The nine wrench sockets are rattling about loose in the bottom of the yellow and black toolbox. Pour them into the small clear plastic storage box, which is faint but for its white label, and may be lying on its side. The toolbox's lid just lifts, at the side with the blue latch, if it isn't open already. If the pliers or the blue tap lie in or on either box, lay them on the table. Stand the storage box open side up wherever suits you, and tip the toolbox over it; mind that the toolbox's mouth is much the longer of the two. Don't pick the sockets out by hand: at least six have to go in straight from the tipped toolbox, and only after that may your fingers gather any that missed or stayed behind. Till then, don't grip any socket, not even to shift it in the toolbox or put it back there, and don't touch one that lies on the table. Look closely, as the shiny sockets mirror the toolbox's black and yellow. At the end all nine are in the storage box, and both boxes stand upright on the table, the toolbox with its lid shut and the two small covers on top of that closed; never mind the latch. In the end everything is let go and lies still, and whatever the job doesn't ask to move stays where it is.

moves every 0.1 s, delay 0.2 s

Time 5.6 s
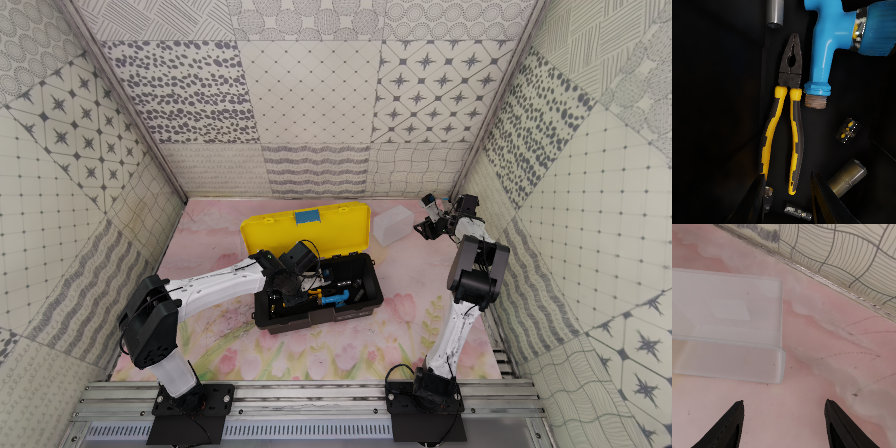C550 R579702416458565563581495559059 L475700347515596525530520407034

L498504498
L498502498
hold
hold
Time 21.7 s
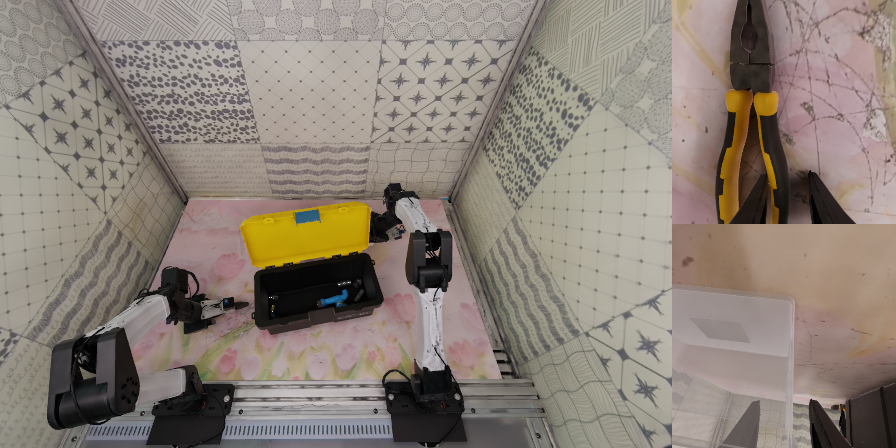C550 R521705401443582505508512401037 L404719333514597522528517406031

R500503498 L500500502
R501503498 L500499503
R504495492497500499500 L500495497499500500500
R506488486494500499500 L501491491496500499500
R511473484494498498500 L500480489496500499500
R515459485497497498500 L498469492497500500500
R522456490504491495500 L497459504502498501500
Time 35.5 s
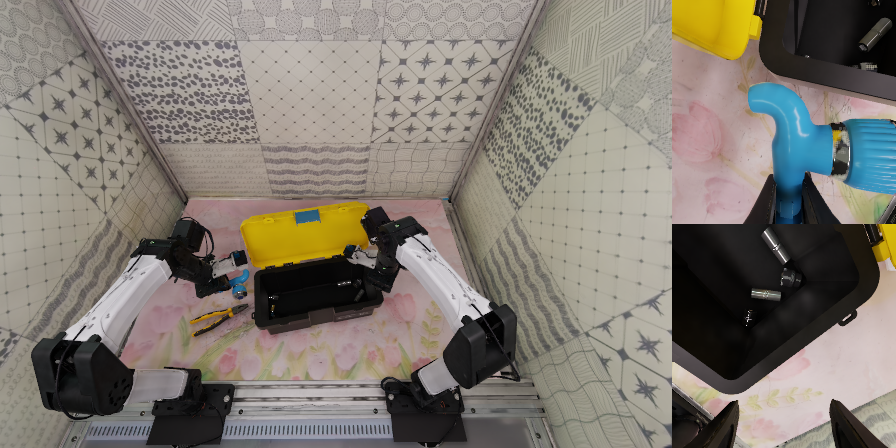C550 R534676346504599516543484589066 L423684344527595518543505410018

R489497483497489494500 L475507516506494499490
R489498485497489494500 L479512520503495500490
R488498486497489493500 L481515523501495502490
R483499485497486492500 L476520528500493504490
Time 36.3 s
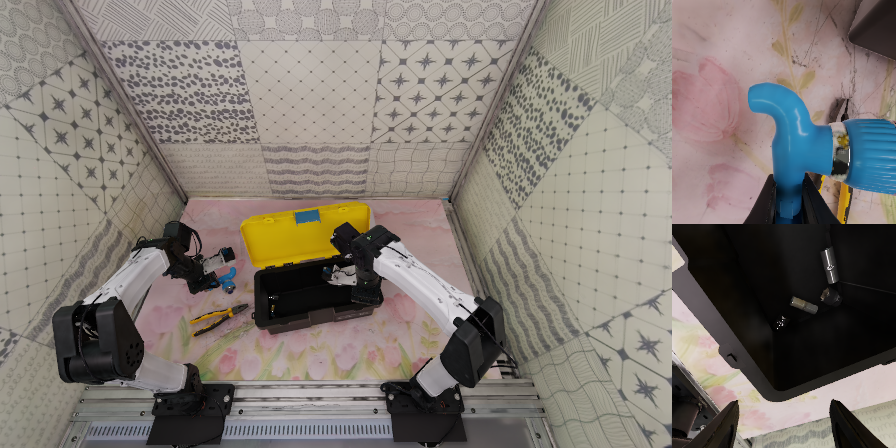C550 R524677337511599513518485597066 L409697353522596517555502416018

R488498489497489493500 L489510531501491506490
R488499489497489492500 L496512528501494505490
R488500489497488491500 L501511527502497504490
R485501488497486491500 L504515530502498504490
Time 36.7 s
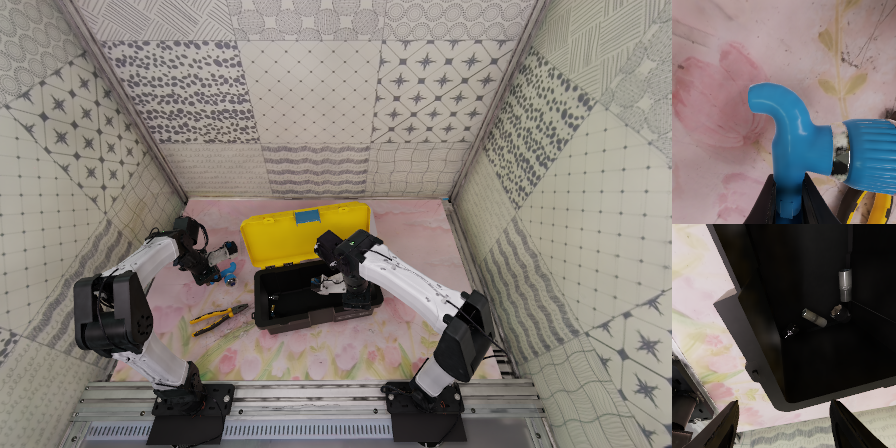C550 R518678334514598513506486599066 L405704362516598514561501421018

R490501491497489493500 L502510523502498503490
R492500492497491493500 L500506516503498502490
R491499494498491492500 L498502513505499502490
R488500493497490492500 L498503511505499501490
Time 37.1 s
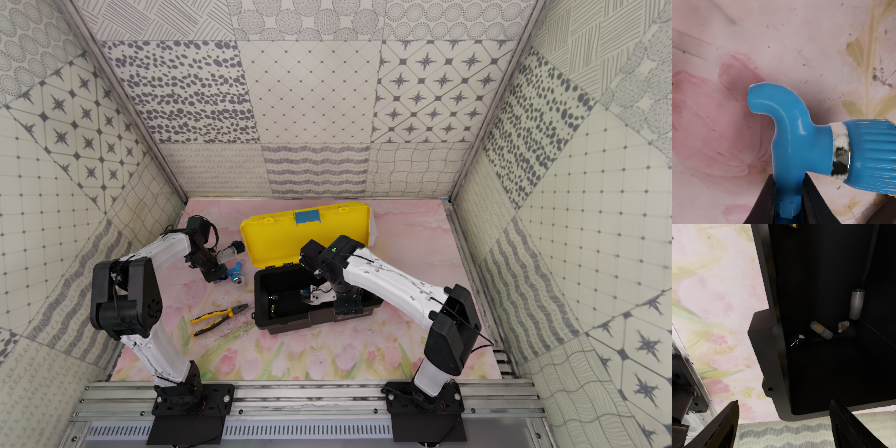C550 R512680332519597512493489599066 L407712368513599510563500422018

R490501492497490492500 L499505508503500501490
R497498494498493494500 L499504504
R500496495499495495500 L500505500
R500496496499496496500 L500504498500500501490
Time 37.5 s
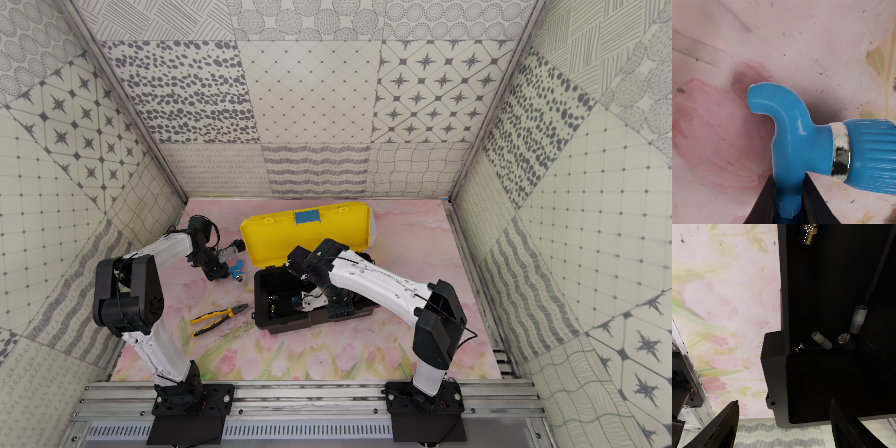C550 R507682330523597512484491598066 L406714370512598513563502423018

R498497497499496496500 L500505496
R497498497498496496500 L500506496499500501490
R498498496498496496500 L500507496
R500497496498497497500 L500505497
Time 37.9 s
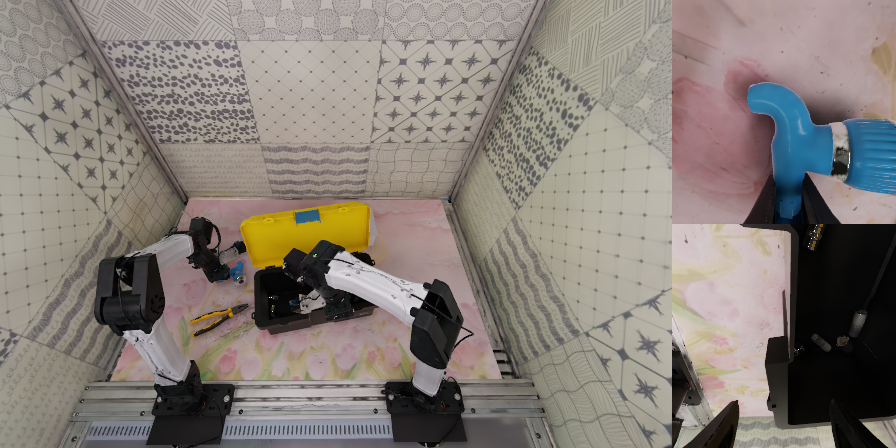C550 R506682330524596513481491598066 L406716370512599512563501423018

R502496496499497497500 L500502498
R502496497499498497500
R502496497499498497500
R502496497499498497500
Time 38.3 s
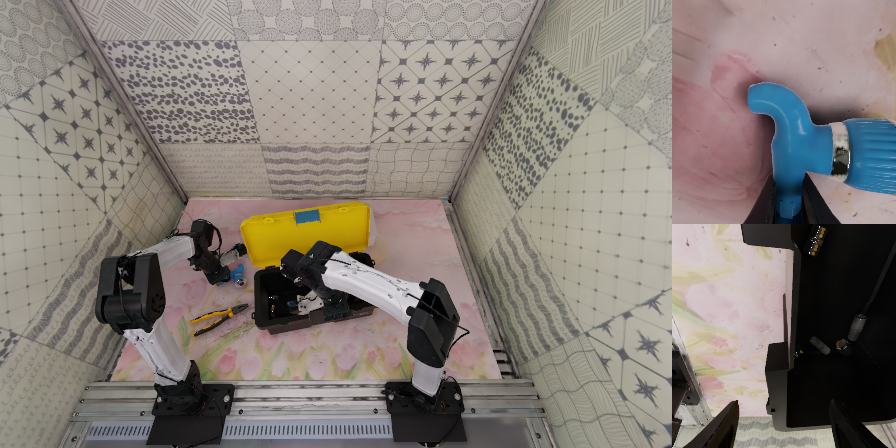C550 R505682330524596513480492598066 L406718369512599511563500423018

R503497497499498497500
R503498498
R502499499
hold
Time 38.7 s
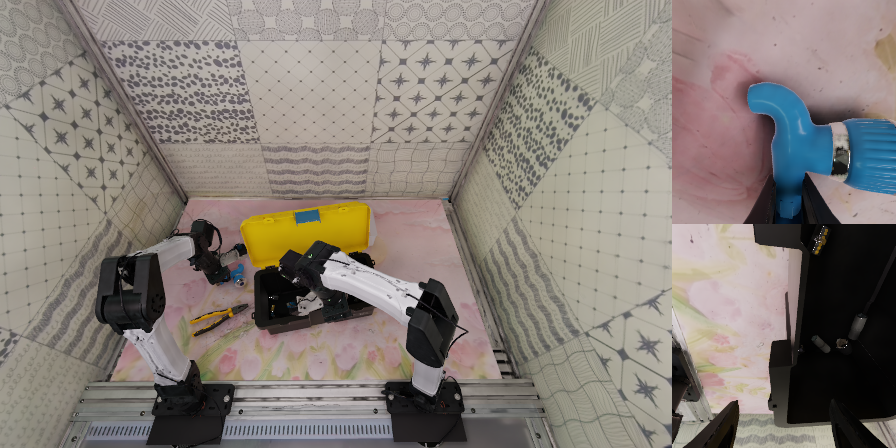C550 R505681329525596513478493597066 L406718369512599511563501423018

hold
hold
hold
L499499500499500500520
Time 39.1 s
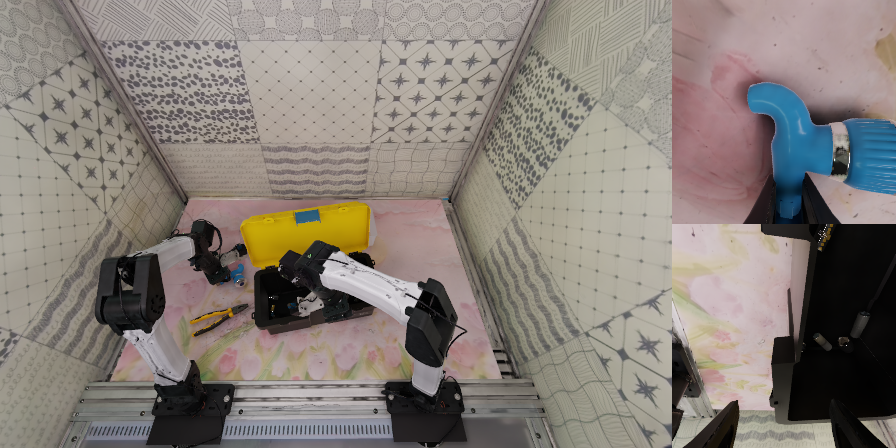C550 R506681329527595512478494597066 L406718369512599512563502423018

L499499500499500500520
L499499500499500500517
hold
hold
hold
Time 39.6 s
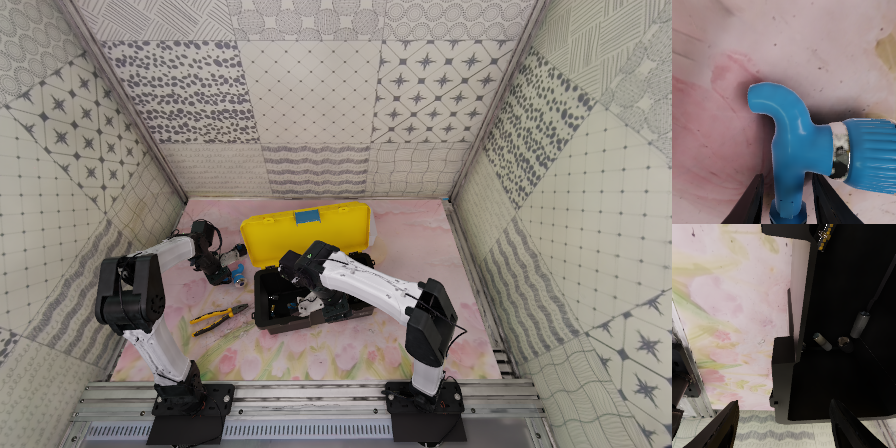C550 R506681329527595512478494597066 L406718369512599512563502423037

L499491495497500499500
L499483488494500499500
L500468490497498499500
L501456494501496498500
L503447494506489496500
L505444492510482494500
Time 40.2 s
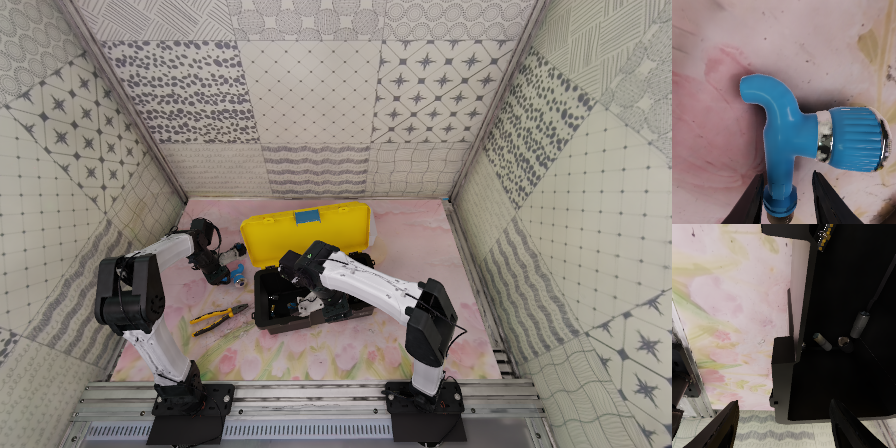C550 R506681329527595512478494597066 L407714367512599507564498423037

L509452484511477492508
L512462477510475490508
L516472472509474489510
L518475473509473488506
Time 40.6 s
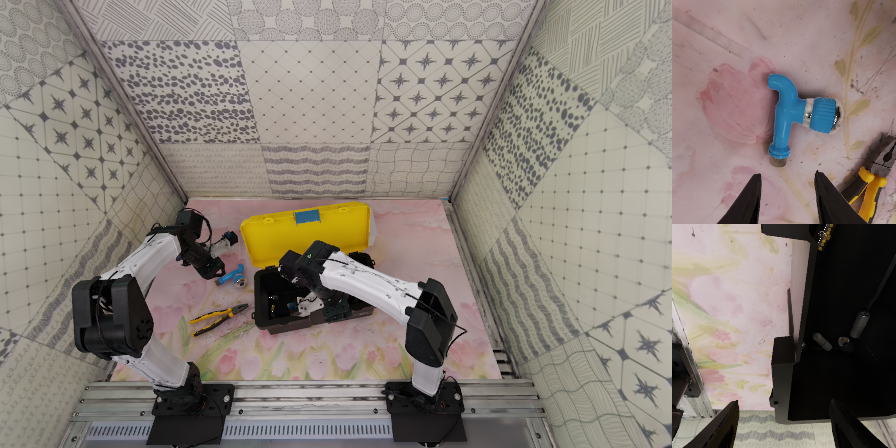C550 R506681329527595512478494597066 L407698365512597521575505434042

L520476476511473489508
L519475480512472490505
L517477483512471492507
L514480485512470494505
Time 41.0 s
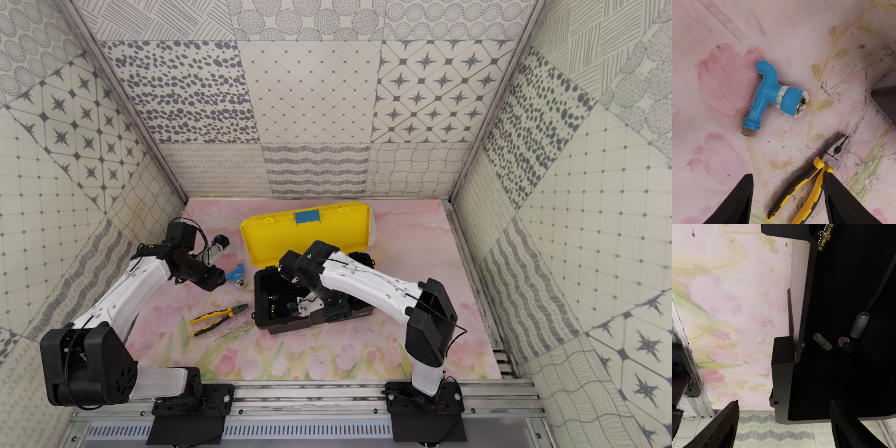C550 R506681329527595512478494597066 L411689354513594531589503454053

L514482488513469495507
L513482490514468496505
L516481495515467496507
L517481498516466496505
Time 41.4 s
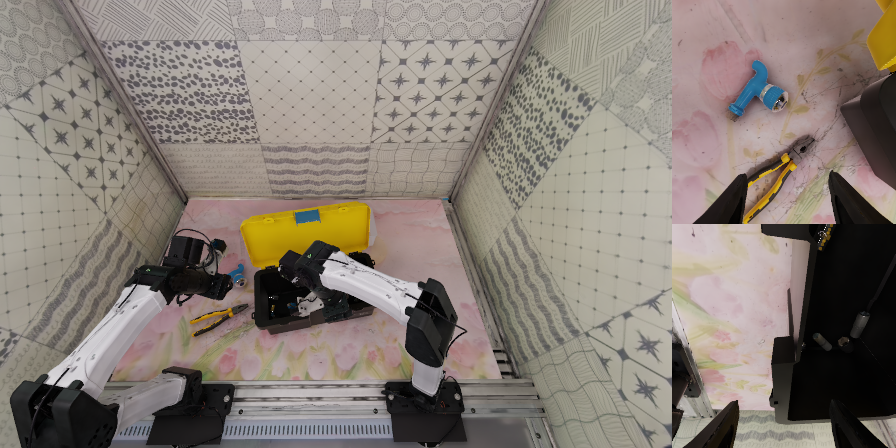C550 R506681329527595512478494597066 L418683346510589544597501476061

L522485500517467494500
L525487499517469494500
L519489501516472494500
L516495503513477495500
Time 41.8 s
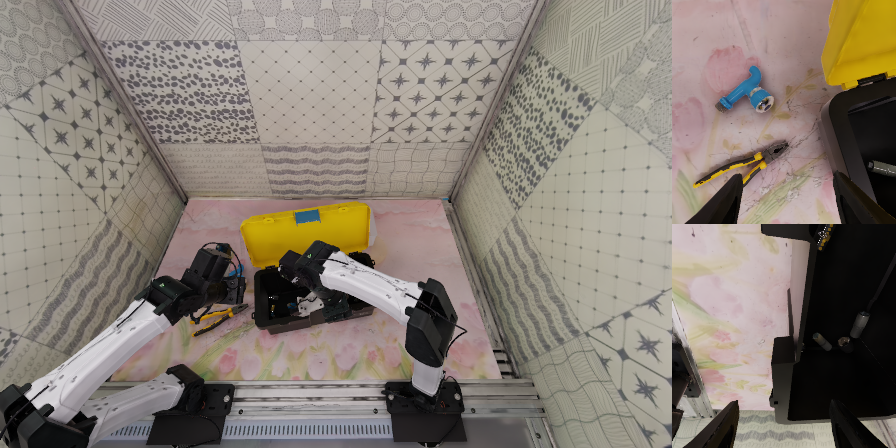C550 R506681329527595512478494597066 L427679343502584554600501495067

L512498504511481496500
L512499503510485497500
L512498502509489497500
L509498503508491497500
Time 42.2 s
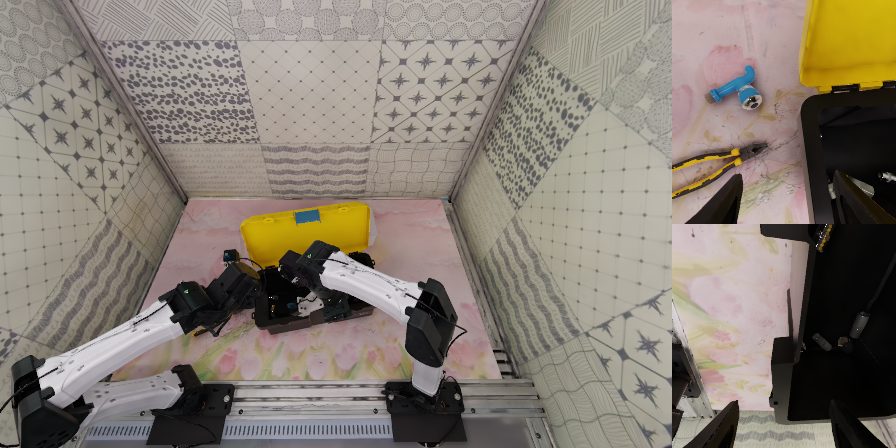C550 R505681329527595513478494597066 L436679340495579561599497512067

L506496504507492498500
L505497504506495499500
L505498504505497500500
L505498503504498500500
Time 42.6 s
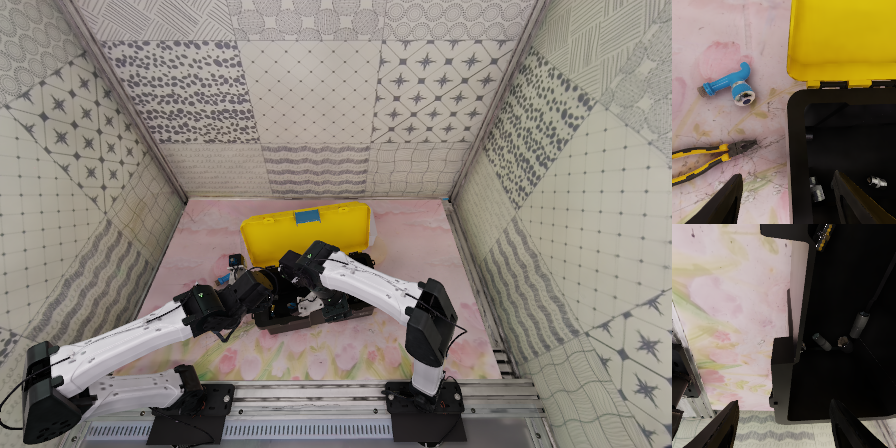C550 R505681329527595513478494597066 L440680339493577563598495518067

L505499502503499500500
L506500502503500501500
L504499503504500501500
L502498504504499500500
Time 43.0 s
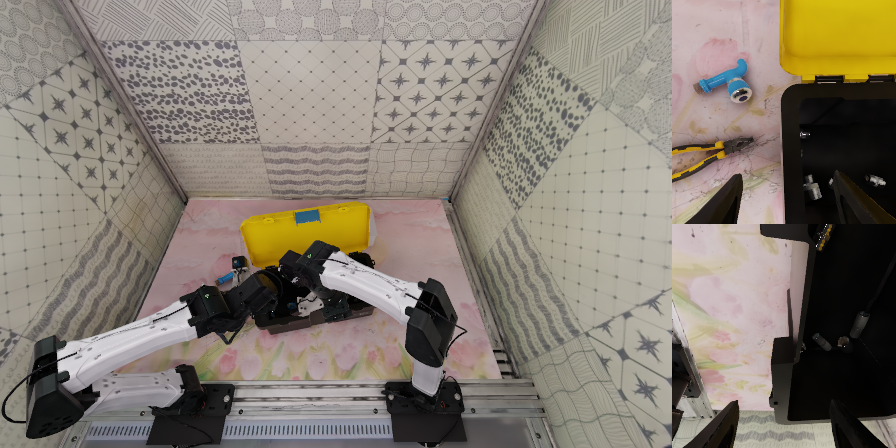C550 R505681329527595513478494597066 L442681338492577563598495517067

L500496505504498500500
L500496505504498500500
L500496505504498500500
L500496505504499500500
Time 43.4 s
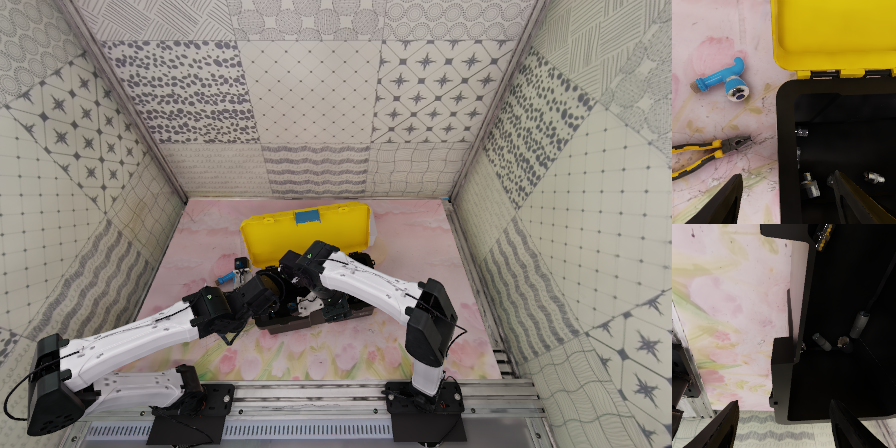C550 R505681329527595513478494597066 L443681338493577563599496516067

L500497504504499500500
L500498503
hold
hold
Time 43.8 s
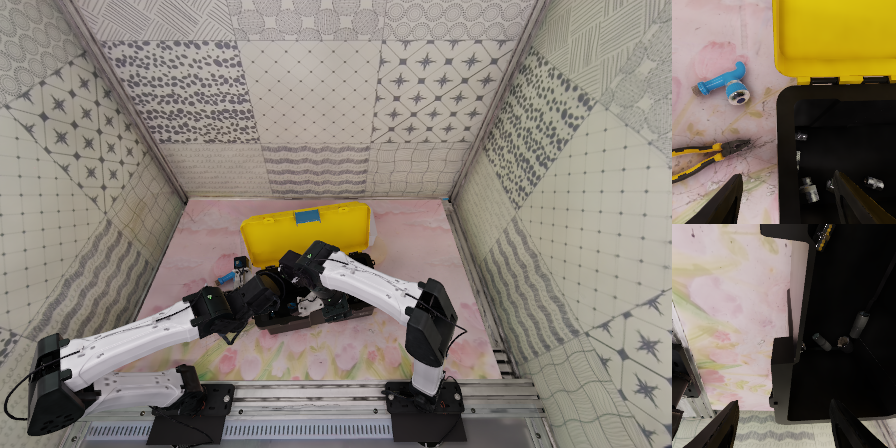C550 R505681329527595513478494597066 L443680339492575565598495517067

hold
L499502499
hold
hold
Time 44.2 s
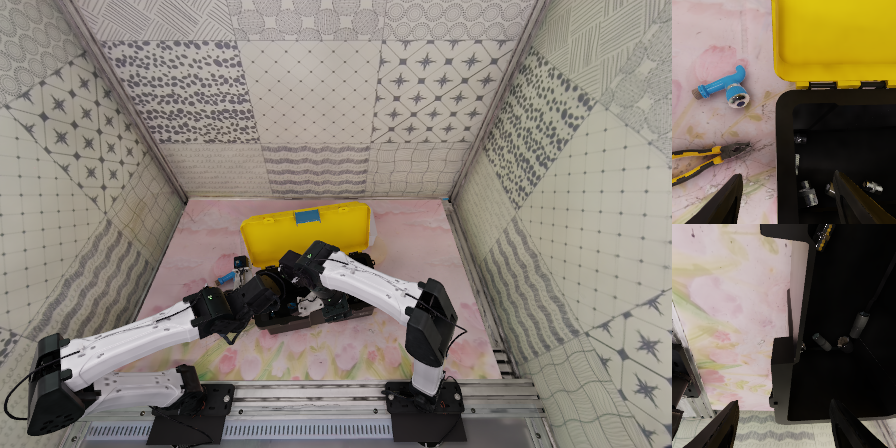C550 R505681329527595513478494597066 L443680339492575566598495518067

hold
R500507503502501499500 L504505505501501498500
R500514506504501498500 L509509510502502496500
R501513505503501498500 L508508510502502496500
R502511503502501497500 L507503508501502497500
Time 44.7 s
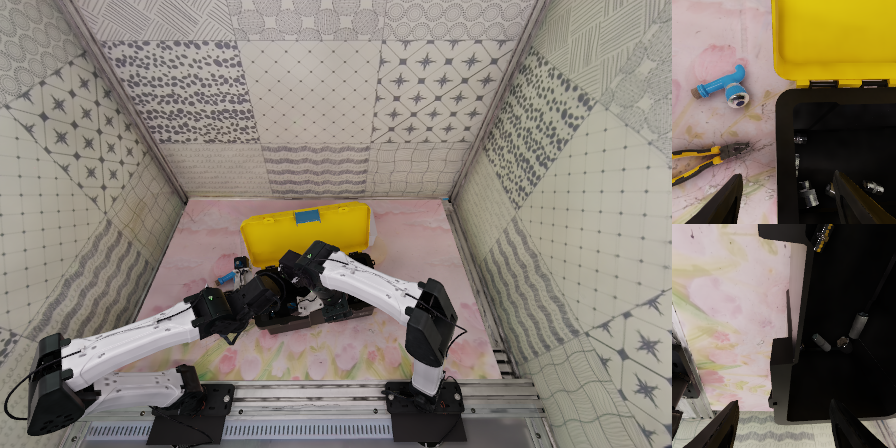C550 R505681329526596513478493597066 L443681340492574567598495517067

R502506502 L506501505
R503504501 L505501503
R503503500 L503502502
R503503500 L503503501
